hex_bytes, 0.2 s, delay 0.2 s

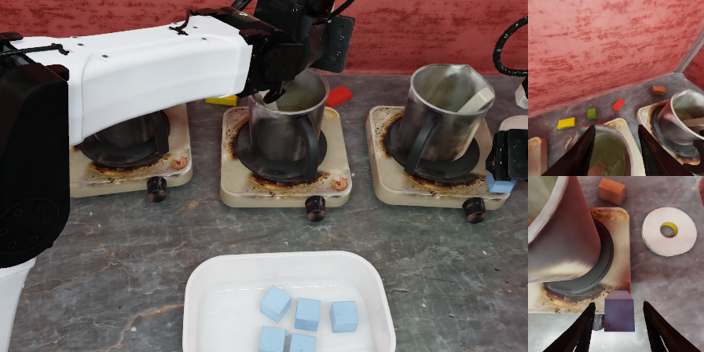R 376 506 486, 2 82 58, 100 0 -3, 55. L 86 357 588, 31 41 86, 94 -1 -34, 48. Camera 599, 2 74 67, 100 -2 0

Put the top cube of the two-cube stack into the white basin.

7F1801804800800800D3C800800800800800800774
